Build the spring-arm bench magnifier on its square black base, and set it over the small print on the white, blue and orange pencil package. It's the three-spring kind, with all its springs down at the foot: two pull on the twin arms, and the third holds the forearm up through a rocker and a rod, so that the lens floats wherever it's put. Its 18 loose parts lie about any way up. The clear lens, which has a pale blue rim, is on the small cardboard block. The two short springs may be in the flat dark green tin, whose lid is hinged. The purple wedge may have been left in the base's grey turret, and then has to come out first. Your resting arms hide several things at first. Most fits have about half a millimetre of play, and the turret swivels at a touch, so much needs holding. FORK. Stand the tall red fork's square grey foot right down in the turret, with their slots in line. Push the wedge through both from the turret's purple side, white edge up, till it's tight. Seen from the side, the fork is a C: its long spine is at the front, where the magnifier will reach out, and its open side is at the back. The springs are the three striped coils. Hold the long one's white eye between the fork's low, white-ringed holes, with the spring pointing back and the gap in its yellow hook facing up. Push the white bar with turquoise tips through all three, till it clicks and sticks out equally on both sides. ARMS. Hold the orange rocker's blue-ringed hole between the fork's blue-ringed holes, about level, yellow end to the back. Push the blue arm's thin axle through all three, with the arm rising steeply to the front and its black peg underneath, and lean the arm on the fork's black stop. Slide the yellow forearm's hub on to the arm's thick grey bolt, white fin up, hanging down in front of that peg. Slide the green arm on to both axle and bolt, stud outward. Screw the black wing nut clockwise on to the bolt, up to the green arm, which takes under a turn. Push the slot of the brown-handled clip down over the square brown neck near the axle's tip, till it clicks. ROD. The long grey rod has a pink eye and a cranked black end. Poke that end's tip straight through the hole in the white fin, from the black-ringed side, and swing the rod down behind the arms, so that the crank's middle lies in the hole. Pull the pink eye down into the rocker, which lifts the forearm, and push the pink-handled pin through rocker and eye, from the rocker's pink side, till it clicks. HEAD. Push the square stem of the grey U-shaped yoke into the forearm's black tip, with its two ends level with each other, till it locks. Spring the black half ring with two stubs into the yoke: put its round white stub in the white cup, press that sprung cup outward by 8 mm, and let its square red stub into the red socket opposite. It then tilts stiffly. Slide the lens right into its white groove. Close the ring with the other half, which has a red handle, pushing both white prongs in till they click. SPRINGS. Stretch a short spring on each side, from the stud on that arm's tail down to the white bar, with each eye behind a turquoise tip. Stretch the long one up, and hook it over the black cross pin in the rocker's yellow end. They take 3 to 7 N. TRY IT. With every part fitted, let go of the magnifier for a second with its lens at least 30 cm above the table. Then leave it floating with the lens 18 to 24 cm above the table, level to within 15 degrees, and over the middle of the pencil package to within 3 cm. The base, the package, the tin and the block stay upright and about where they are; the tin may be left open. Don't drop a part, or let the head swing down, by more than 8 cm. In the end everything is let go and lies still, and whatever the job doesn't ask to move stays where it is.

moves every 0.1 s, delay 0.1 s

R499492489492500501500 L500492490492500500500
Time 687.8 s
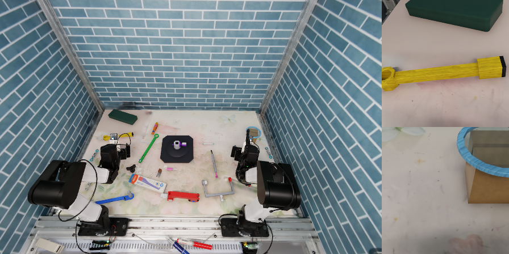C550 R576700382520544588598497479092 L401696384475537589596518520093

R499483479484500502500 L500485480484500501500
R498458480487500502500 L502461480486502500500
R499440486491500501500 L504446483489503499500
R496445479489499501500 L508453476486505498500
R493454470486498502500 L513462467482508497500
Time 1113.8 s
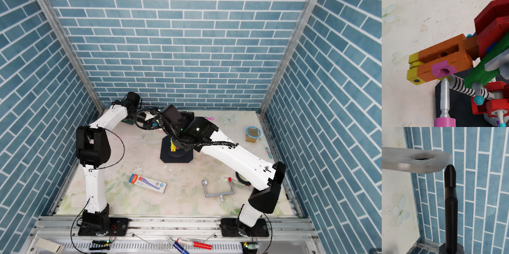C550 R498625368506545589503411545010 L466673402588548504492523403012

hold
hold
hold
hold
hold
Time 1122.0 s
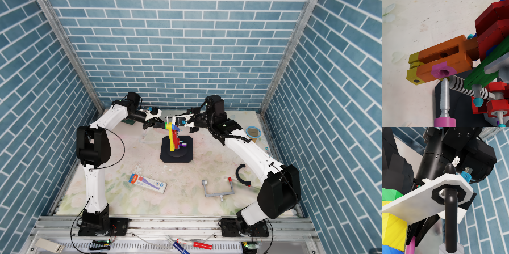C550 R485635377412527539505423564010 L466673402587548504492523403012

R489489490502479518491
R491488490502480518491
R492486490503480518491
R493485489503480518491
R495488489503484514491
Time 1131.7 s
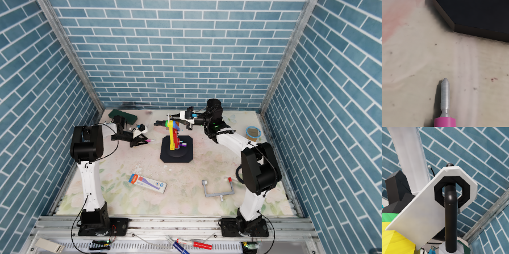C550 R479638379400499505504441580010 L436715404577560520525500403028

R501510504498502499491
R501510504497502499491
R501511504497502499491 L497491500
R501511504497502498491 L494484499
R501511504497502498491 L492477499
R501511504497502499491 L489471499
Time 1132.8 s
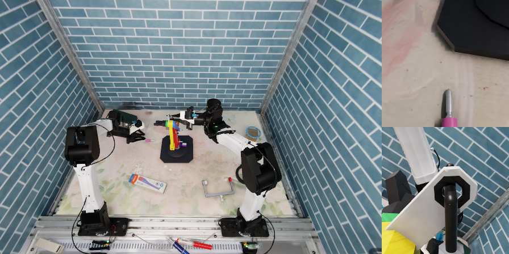C550 R479638379400499505504441580010 L434702404578559523522508403028

R501510504497502499491 L524426485529513492500
R501510504497502499491 L525428481529514492500
R501510504497502499491 L524429478529514492500
R501510504497502499491 L523430475530514493500
R501510504497502499491 L522431473530514493500
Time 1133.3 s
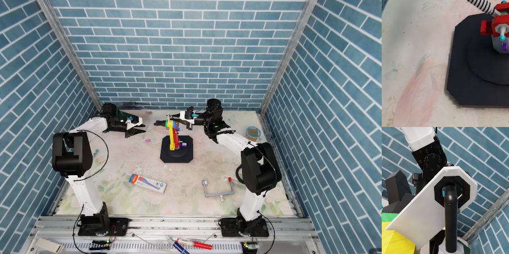C550 R479638379400499505504441580010 L441679398584547528512535407028

R501511504497502498491 L521433469530514493500
R501511504497502498491 L521435467530514493500
R501510504497502499491 L520438463529514493500
R501510504497502499491 L520440460530515493500
R501510504497502499491 L518442459530515494500
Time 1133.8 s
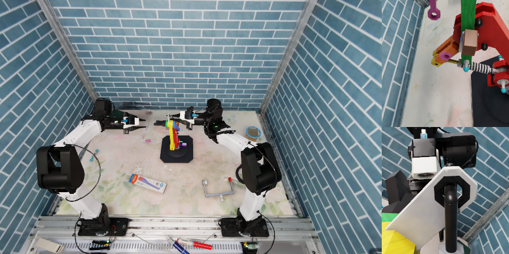C550 R479638379400499505505441580010 L447657388590533530503562421029

R501511504497502499491 L517444457530514494500
R501511504497502499491 L517450457528513495500
R501511504497502498491 L518456457526512496500
R501511504497502498491 L517466465521510496500
R501511504497502499491 L515474472517508497500
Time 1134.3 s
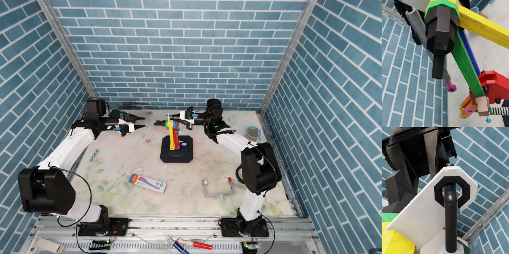C550 R479638379400499505505441580010 L453639373594520526497583445029

R501510504497502499491 L512484482512506497500
R501510504497502499491 L510488488508504498500
R501511504497502498491 L510491491506503498500
R501511504497502498491 L509492493505503498500
R501510504497502499491 L509494493504503498500
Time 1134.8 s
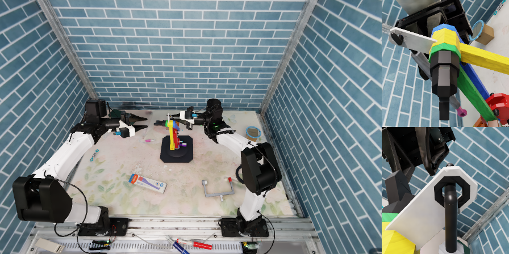C550 R479638379400499505505441580010 L456636370596518523496587451029

R501510504497502499491 L509495493504502499500
R501510504497502499491 L507496493503502499500
R501511504497502499491 L505497494503501499500
R501511504497502499491 L502496496503500499500
R501511503497502498491 L502496496503500499500
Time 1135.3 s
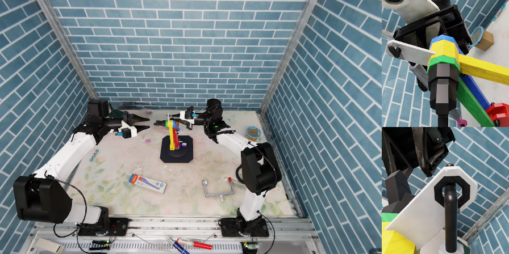C550 R479638379400499505505441580010 L458636369596517521496587451029

R501511503497502498491 L502495496504500499500
R501511503497502498491 L502495496504500500500
R501510504497502499491 L501495496503500500500
R501510503497502499491 L500495497
R501510503497502499491 L500497499
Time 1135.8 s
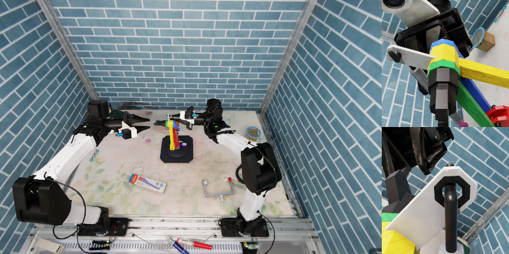C550 R479638379400499505505441580010 L459636369596516521496588452029

R501511503497502499491
R501511503497502498491
R501511503497502498491 L500502500
R501510503497502499491
R501510503497502499491
R501511503497502499491
R501511503497502498491
R501511503497502498491 L506502501
R501510503497502499491 L510503503498500500500
R501511503497502499491 L511502504
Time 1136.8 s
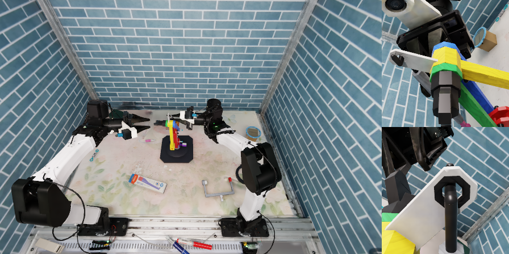C550 R479637379400499505505441580010 L459635368596516521496588453029

R501511503497502499491 L510502506
R501511503497502498491 L508503507498499500500
R501511503497502498491 L508504508
R501511503497502498491 L508505508
R501511503497502499491 L508505508
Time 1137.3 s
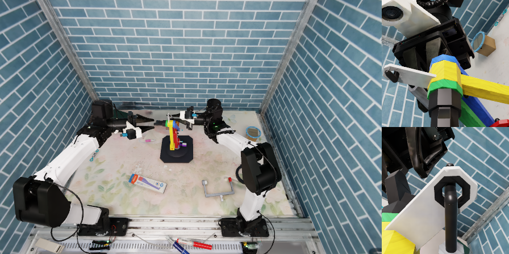C550 R479637379400499505505441580010 L464635368597516520495587452029

R501510503497502499491 L508504508
R501511503497502498491 L505504507
R501511503497502498491 L502504507
R501511503497502499491 L500504506
R501511503497502499491 L500503506
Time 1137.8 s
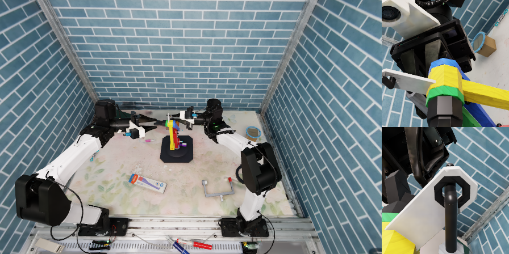C550 R479637379400499505505441580010 L466636369596516521496587452029

R501511503497502499491 L500504505
R501511503497502498491 L500504505
R501511503497501498491 L500503505
R501511503497502498491 L500501503
R501511503497502499491
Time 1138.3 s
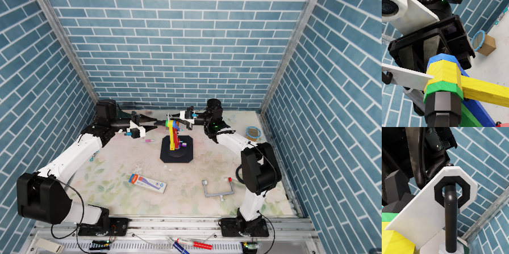C550 R479637379400499505505441580010 L466637370596517521496587451029

R501511503497501499491
R501511503497501498491
R501511503497501498491
R501511503497502499491
R501511503497501499491 L499499500500500500471
R501511503497501498491 L499499500500500500471
R501511503497501498491 L500499500500500500489
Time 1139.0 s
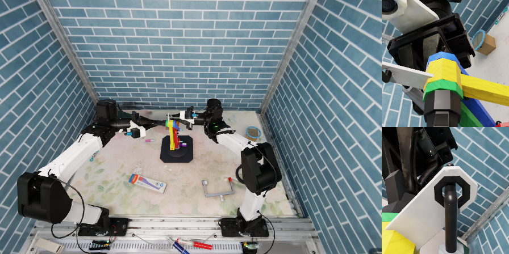C550 R479637379400499505505441580010 L466637370596517521496587451009

R501511503497502498491 L500499499500500500494
R501511503497502499491 L500500500500500500494
R501511503497502499491 L500500500500500500494
R501511503497502498491
R501511503497502498491
R501511503497502498491
R501511503497502499491
R501511503497502499491
R501511503497502498491
R501511503497502498491
R501511503497502498491
R501511503497502498491
R501511503497502499491
R501511503497502499491
R501511503497502498491
R501511503497502498491
R501511503497502498491 L500499500497500500494
R501511503497502498491 L499499500493500501494
R501511503497501499491 L499499500490500501494
R501511503497501498491 L499499500487500501494
R501511501497501498491 L500500498489500501494
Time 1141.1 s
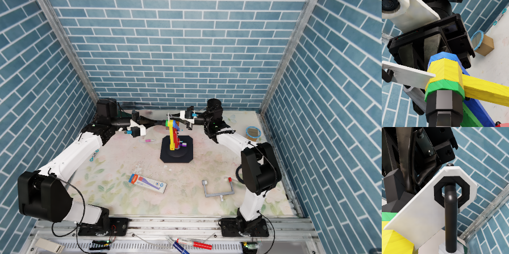C550 R480637380400498506506440580010 L466636370596518520495585448007

R500512501497500498491 L500501497491500500494
R500512500496500498491 L500501497493500500494
R500512500496500498491 L500501497494500500494
R500512500496500498491 L500502497495500500494
R500512500497500498491 L500501497495500500494
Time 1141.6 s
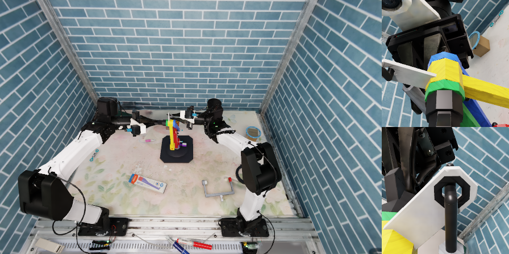C550 R480637380400498507506440580010 L466636371596519520495583445007

R500512500497500498491 L500501497495500500494
R500512500497500498491 L500501497496500500494
R500512500496500498491 L500501498
R500512500496500498491 L500501498
R500512500496500498491 L500501498
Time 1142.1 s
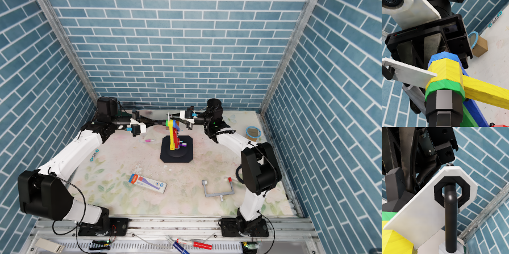C550 R480637380400498507506440580010 L466636371596520520495581442007

R501512501496500498491 L500501498
R501512501496500498491 L500501498
R501512500497500498491 L500501498496501500494
R500512500497500498491 L500501498493501500494
R501512501496500498491 L500501499491501500494
R501512501496500498491 L500501499490501500494
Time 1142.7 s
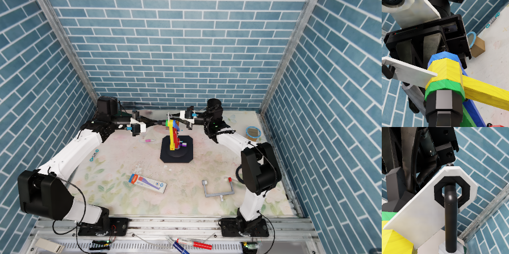C550 R480637380400498506506440580010 L466636370596521519495579439007

R501512501496500498491 L500501498492501500494
R501512501496500498491 L500501499495501500494
R501512501497500498491
R501510501
R498501494 L500497504505501499494
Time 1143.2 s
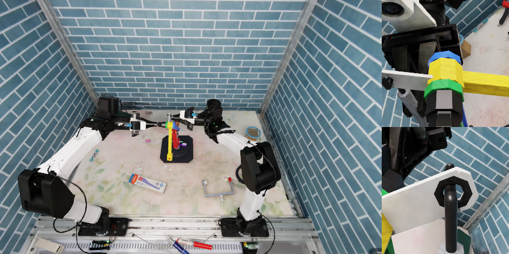C550 R481643383401503511508446584010 L466637369596524516494570429007

R495482485507494503491 L500496506507500499494
R496475485509494504491 L500496506507501499494
R497476485509495504491 L500496506507501499494
R497477486508495504491 L500496505507500500494
R497479486507495504491 L500496505506500500494
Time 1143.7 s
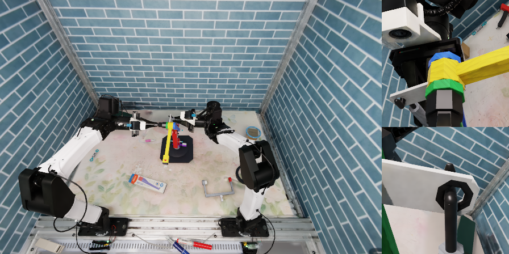C550 R481646385401504513509448585010 L466637369596523515494570429007

R497484488505495503491 L499496505505499500494
R498492491503496501491 L499496505504499500494
R498500496 L499497504503499500494
R499502497 L499497503503499500494
R499503498 L499497503
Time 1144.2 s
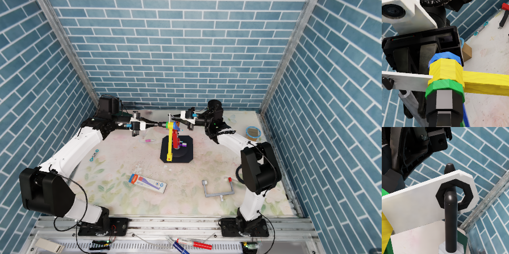C550 R481640382401500510508443582010 L466637369596523515493572431007

R499503499 L499497503
R499504499 L499497503
R499504500 L499497503
R499504500 L499498502
R500505500 L499498502
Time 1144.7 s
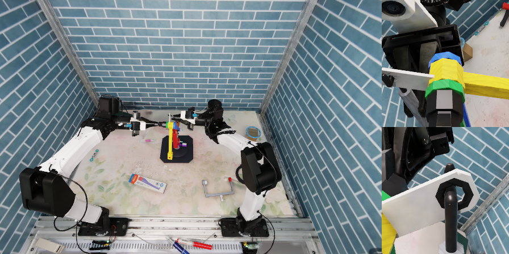C550 R481640382400500509507442581010 L466637369596523515493573432007

R500505501 L499498502
R500505501 L499498502
R500505501 L499498502
R500505501 L499498501
R500505500 L499498501
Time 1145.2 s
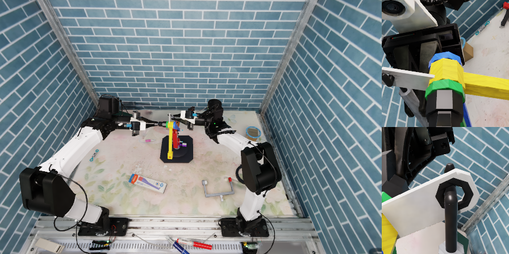C550 R481640382400500509507443582010 L466637369596522515493573432007

R500505500 L499498501
R500505500 L499498501
R500505500 L499499501
R500505500 L499499501
R500505500 L499499501
R500505503498502501491 L499499501501499500520
R501505506497504502491 L499499501501499500520
R501507508497504502491 L491498498500499500516
R503508513497504502491 L486500491495501501500
R503510515498504501491 L479499488495501501500
R503512517498505501491 L477497484494503500500
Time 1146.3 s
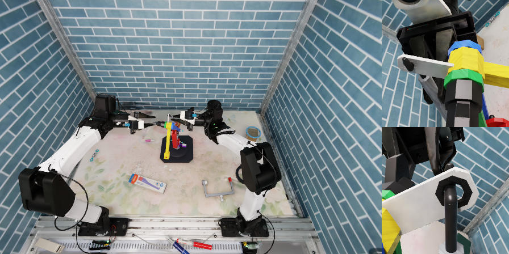C550 R480640381400500507506443582010 L462635373595522521496578437027

R504512518498506501491 L483512489487502501507
R505511518498506501491 L493530494478503501507
R505511518498506501491 L502536493475504499505
R505512517498506501491 L501546501471501499500
R504512517498505501491 L498550504470499500500
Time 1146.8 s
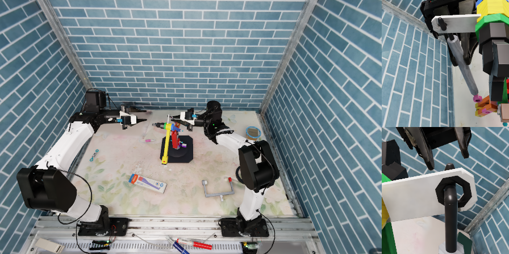C550 R480642382400500507506444582010 L454634379593525529498579439033

R504511515498505501491 L497549505470498500500
R504508514499505501491 L496552506469498500500
R504505512499505501491 L496551505469497499500
R504503511500505502491 L495552505469497499500
R504503511500505502491 L499542497472499498500
